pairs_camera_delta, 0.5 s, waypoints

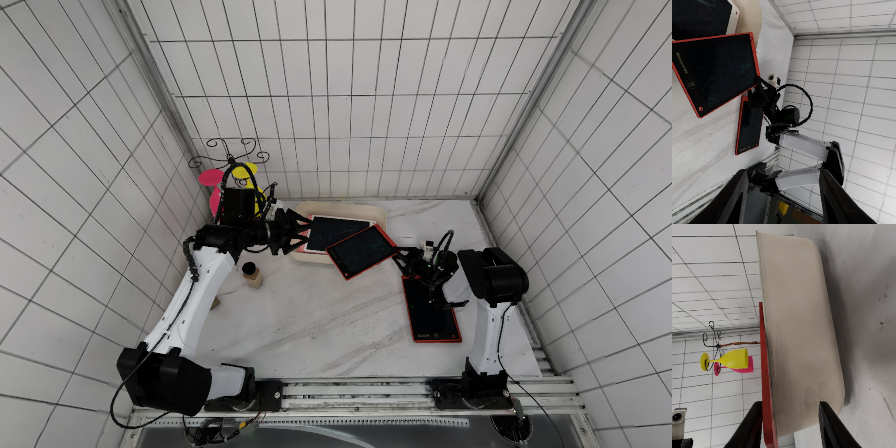R 208 104 975, -73 -40 55, 11 73 68, 39. L -72 20 712, 82 1 57, 41 -70 -58, 50. Camera 892, -1 -63 -77

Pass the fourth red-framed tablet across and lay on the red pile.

R: position x=-1 y=-5 z=-5 rotation rx=+2.1 ry=-0.3 rz=+0.2 grip=-39 | L: position x=+2 y=+1 z=-11 rotation rx=+1.6 ry=+1.6 rz=+0.3
